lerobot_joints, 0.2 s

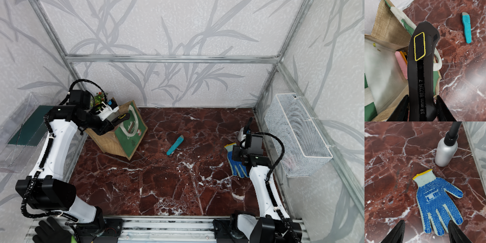R joints -8 64 47 -33 0 -1, 310 -347 165, 63 -8 -77, -13 -99 0, 58. L joints 3 91 100 -71 15 40, 369 275 285, 46 -25 -85, -63 -77 -11, 35. Camera -120 -62 929, 63 0 -78, 1 -100 0
{"right_j1.pos": -7.6, "right_j2.pos": 64.2, "right_j3.pos": 46.8, "right_j4.pos": -32.9, "right_j5.pos": -0.4, "right_j6.pos": -0.6, "right_grip.pos": 61, "left_j1.pos": 2.7, "left_j2.pos": 91.0, "left_j3.pos": 100.2, "left_j4.pos": -71.0, "left_j5.pos": 15.5, "left_j6.pos": 39.7, "left_grip.pos": 36}

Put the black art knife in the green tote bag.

{"right_j1.pos": -7.6, "right_j2.pos": 64.2, "right_j3.pos": 46.8, "right_j4.pos": -32.9, "right_j5.pos": -0.4, "right_j6.pos": -0.6, "right_grip.pos": 61, "left_j1.pos": 4.6, "left_j2.pos": 94.7, "left_j3.pos": 107.7, "left_j4.pos": -74.1, "left_j5.pos": 17.6, "left_j6.pos": 45.6, "left_grip.pos": 25}
